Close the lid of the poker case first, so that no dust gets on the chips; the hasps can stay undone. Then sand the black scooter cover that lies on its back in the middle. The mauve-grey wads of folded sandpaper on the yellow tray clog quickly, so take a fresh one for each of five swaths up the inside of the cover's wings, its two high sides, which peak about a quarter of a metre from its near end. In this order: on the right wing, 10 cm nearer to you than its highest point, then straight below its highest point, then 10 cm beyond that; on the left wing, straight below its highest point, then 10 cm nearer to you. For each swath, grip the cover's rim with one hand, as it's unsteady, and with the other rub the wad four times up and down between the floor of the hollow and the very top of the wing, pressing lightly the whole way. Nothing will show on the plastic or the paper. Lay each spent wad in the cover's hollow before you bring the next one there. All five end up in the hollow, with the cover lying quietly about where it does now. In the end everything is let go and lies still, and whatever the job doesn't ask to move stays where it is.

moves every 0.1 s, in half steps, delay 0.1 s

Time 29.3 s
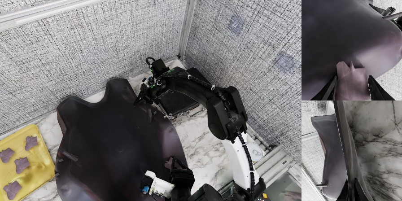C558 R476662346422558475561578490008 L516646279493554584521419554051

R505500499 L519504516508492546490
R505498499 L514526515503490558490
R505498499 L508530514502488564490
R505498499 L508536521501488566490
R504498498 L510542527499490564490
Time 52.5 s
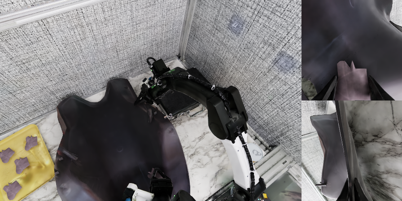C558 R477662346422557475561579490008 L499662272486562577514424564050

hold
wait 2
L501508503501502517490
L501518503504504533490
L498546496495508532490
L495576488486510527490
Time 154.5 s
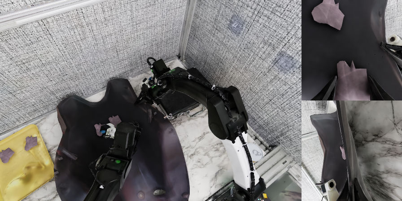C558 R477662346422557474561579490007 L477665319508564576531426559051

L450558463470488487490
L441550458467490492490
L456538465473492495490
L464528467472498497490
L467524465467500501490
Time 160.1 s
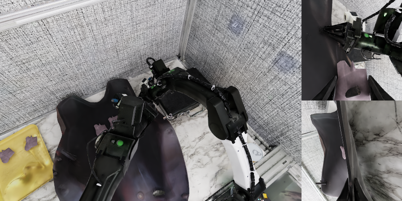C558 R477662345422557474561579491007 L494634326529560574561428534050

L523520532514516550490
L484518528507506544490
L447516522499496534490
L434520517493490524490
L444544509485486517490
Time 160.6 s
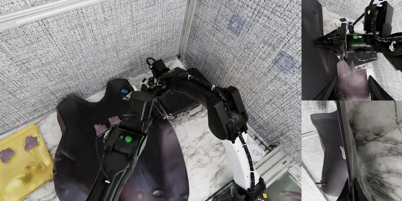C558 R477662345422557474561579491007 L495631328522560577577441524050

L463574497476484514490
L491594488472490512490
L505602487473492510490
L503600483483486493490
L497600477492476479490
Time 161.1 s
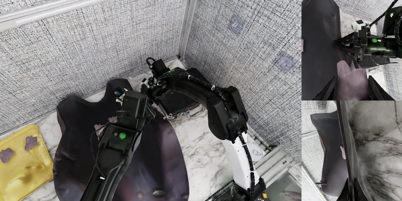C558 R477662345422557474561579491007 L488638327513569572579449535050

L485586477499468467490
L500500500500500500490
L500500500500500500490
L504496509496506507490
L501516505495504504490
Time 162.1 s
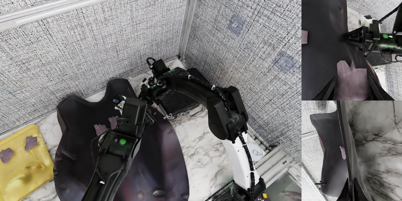C558 R477662346422557474561579491007 L487642324512570571576447539050

L503518506
L502512504
hold
hold
L493492500
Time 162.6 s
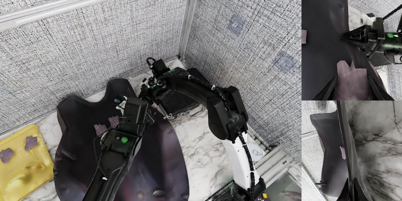C558 R477662346422557474561579491007 L487644324512571570576448540050

L486486501
L488488500
L490490501
L490494501
L493496500
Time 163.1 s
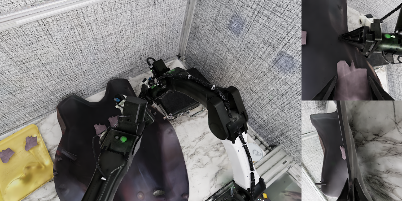C558 R477662346422557474561579491007 L487643325512571570576449539050

L493494500
L493498500
L493498500
L496498500
hold
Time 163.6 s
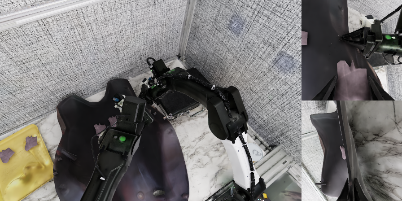C558 R477662346422557474561579490007 L486643325512571570576448539050

hold
hold
L502504501507492492490
L505510503512482484490
L505536491511476474490
L503542479510472464490
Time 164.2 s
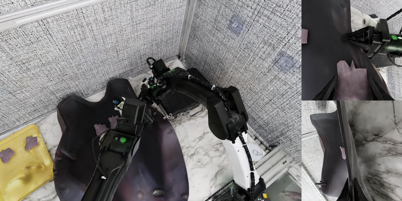C558 R477662346422557474561579490007 L486646325512570571573446541050

L501538479505480473490
L494546478501478470490
L490554478498476468490
L481574470494472466490
L474588466489470468490
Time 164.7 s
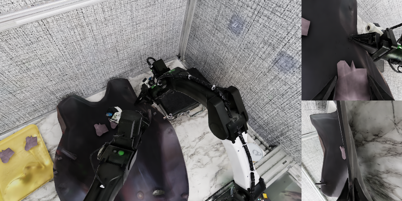C558 R477662346422557474561579490007 L483651323512561578555430546050

L473596463485474470490
L477594463484476472490
L475582467482478475490
L473574470483478478490
L469560475482480480490
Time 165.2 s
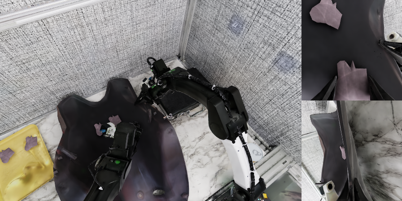C558 R477662346422557474561579490007 L477664318509565576535427558050

L460558474480482483490
L449548472475486487490
L446544466470490492490
L463538469475494495490
L473530468470498499490
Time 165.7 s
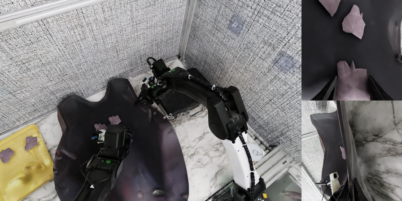C558 R477662346422557474561579490007 L468671314508572569524432569050

L481522473469504501490
L481518473467506501490
L480524474471504502490
L488512477480504502490
L497496485490504501490
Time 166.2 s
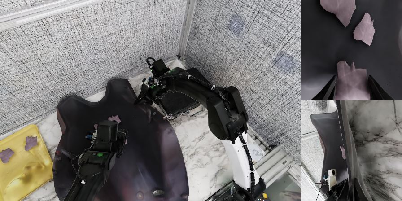C558 R477662346422557474561579490007 L463671312508581557525443578050

L504490493
L504490498
L501492498
L502494497
L501494498
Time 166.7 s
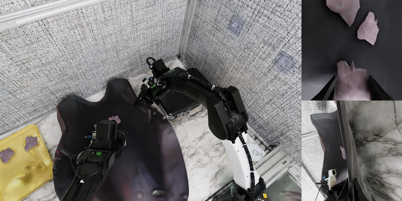C558 R477662346422557474561579490007 L463671311509583556526444579050

L501494498
L500494500
L502494501
L502494501
L500494500
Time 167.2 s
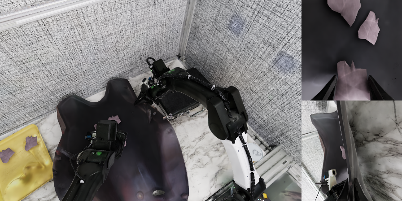C558 R477662346422557474561579490007 L463671311509583555526445579050

L500496500
L500496500
L500496500
L500496500
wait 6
L508512498498502499490
L516526493496504495490
L544518505497508485490
L568512515501510475490
L563510519500508477490
L570502527503510479490
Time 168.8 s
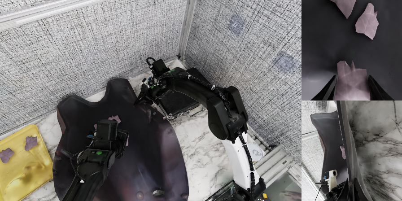C558 R477662346422557474561579490007 L467670311515582556525442578050

L570502532506510482490
L565486536510512487490
L562466541516512493490
L556454540518514497490
L550452534520516502490
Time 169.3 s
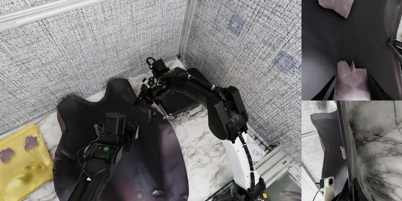C558 R477662346422557474561579490007 L478660317526575561526434570050

L546460525518520508490
L543464521518522513490
L540458519519524518490
L537456520521524524490
L536464517519524527490
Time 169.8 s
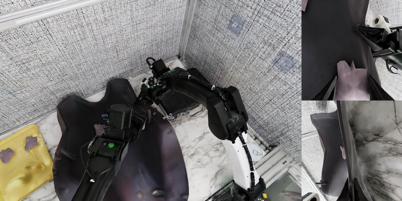C558 R477662346422557474561579491007 L486648322530567568538426556050

L536474517518524532490
L534484518517522533490
L532492521516520535490
L531502525516518540490
L532512528515518541490
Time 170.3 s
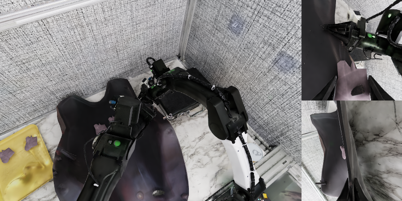C558 R477662346422557474561579491007 L493635325531561573557427537050

L527522530515516546490
L521528531514514550490
L481530528505504542490
L445528523496494535490
L434530517490490524490
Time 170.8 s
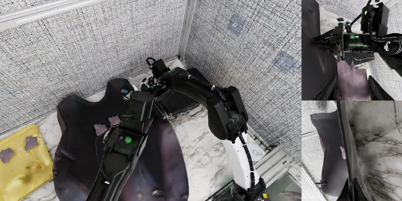C558 R477662346422557474561579491007 L497630328524559577576439522050

L443556506483486518490
L462588494474484513490
L490610485470488512490
L504620486469492509490
L500624481478484494490
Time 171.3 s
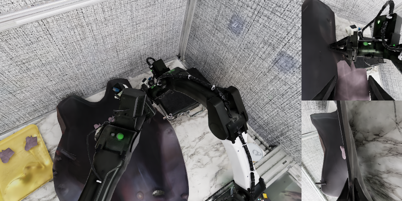C558 R477662346422557474561579491007 L488632328514565575579447531050

L494624475484476479490
L483604474496468467490
L482556483509464461490
L480564483506464459490
L482572487504466458490
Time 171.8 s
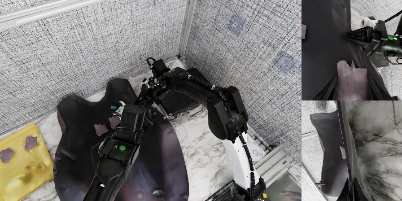C558 R477662346422557474561579491007 L486646322513565575566438542050

L474588485496466463490
L468602483490466466490
L468606479486470469490
L472604477485472470490
L470594480485474475490
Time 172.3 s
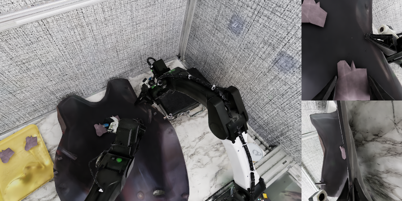C558 R477662346422557474561579491007 L480658319511564576543428554050

L466590482485474477490
L459576487485478482490
L453568489484480484490
L446564482477484489490
L446566473470488492490
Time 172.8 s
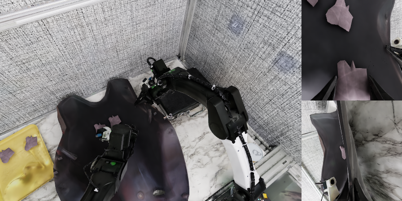C558 R477662346422557474561579490007 L473665316509567573527428563050

L462564470471494494490
L469558470466498499490
L475550471465502500490
L476544474464506502490
L478550475468506502490
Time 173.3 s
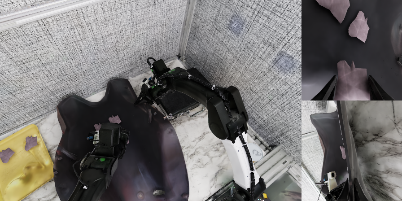C558 R477662346422557474561579490007 L465668313508577564524436573050

L486540480476504502490
L495524488485504503490
R502500504 L500520496490502501490
R504500505 L501522498493502500490
R504500505 L499528497493500500490
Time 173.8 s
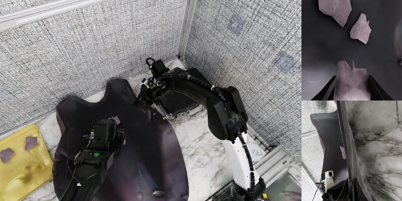C558 R476662345422557474561579491007 L463667311509581558526442577050

R504500505 L500530496493500500490
R504502505 L499528497493500500490
R504500505 L499528497493500500490
L501528498495500501490
L500524500
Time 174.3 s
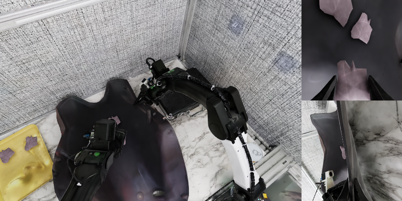C558 R476662345422557474561579491007 L463668311509582557526443578050

L500516500
L500506500
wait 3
L508512495498502499490
L515526490496502495490
L542520499497506485490
L566512511499508474490
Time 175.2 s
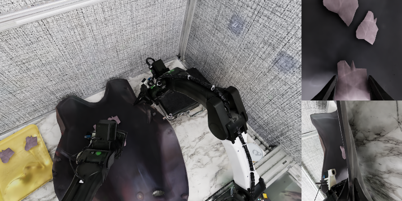C558 R476662345422557474561579491007 L463671311509583555526444579050

L566508511501508475490
L571486521504510477490
L580476526508514479490
L586450535516518481490
L578428537522518487490
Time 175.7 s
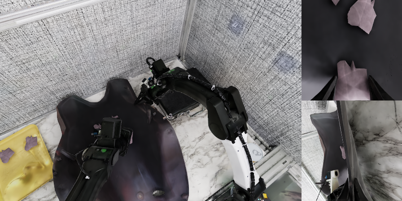C558 R477662345422557474561579491007 L472670314519580556525441576051

L563416535523518493490
L557410534524520498490
R497502498 L554412527526522504490
R497502498 L553418520525526508490
R497502498 L547424514524526514490
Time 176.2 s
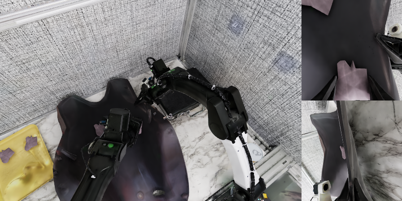C558 R477662346422557474561579490007 L481657321526572564532431565051

L546416516527528518490
L552416514529528522490
L553426513527530525490
L549438511523528528490
L550440513525528529490
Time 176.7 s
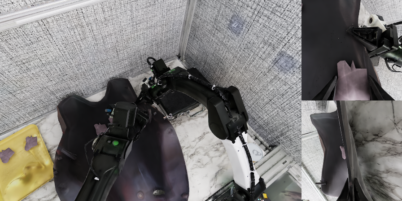C558 R477662346422557474561579490007 L487646324526567570550429550051

L551450516523526532490
L545470518519524535490
L534482520518522541490
L526486522519520546490
L485488517510508538490
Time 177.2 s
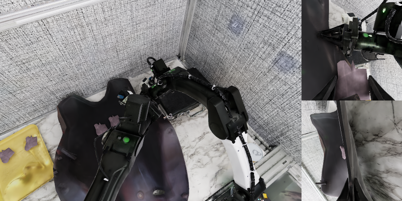C558 R477662346422557474561579490007 L496636328525561575570435530050

L447488511501498531490
L434492505495492520490
L443514494487488513490
L461542484480484511490
L487564474476490509490
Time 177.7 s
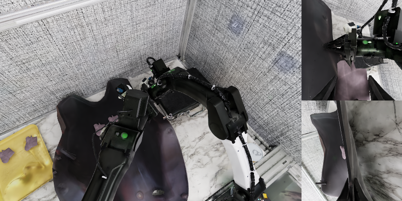C558 R477662346422557474561579490007 L490635330516564575579446529050

L501572475477492507490
L500570472487484490490
L493574465494476475490
L483560467502468464490
L477558463500468461490
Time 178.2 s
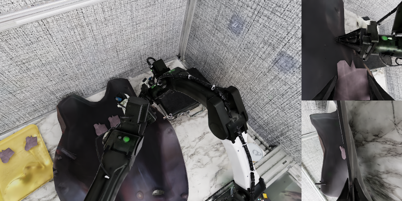C558 R477662346422557474561579490007 L488644327512566574574445538050

L478566466498468460490
L480570467497468459490
L475582467492470463490
L472588465488470465490
L474594461483474469490
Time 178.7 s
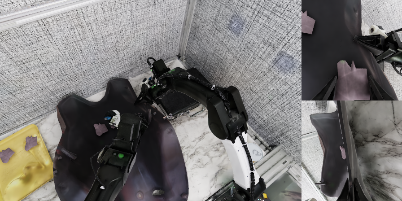C558 R477662346422557474561579490007 L482654322510561579550429549050

L475592460482476471490
L475582464481478473490
L468576467482478475490
L466564471480482479490
L461556472479484481490
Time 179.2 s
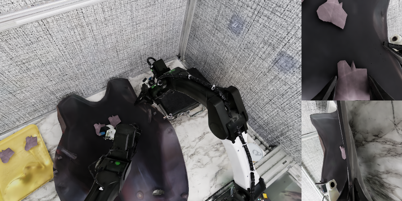C558 R477662346422557474560579490007 L476666317508566575532427561050

L450544471475488487490
L444540465470490492490
L461532468474494494490
L470524468470500496490
L476518470469504498490
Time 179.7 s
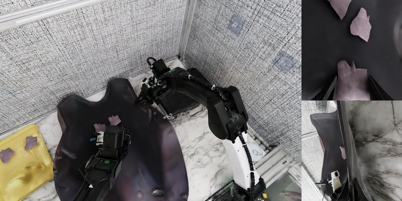C558 R477662346422557474560579490007 L467672313506574567524434571050

L473520468465506500490
L477522468471506502490
L487506478481504500490
L498486487491504499490
R503500502 L501482494
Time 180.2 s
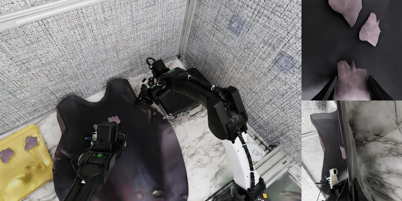C558 R477662345422557474560579490007 L463673311507582557525444579050

R504500505 L502486497
R504500505 L500490496
R504500505 L499490497
R504500505 L501490498
R504500505 L501488498
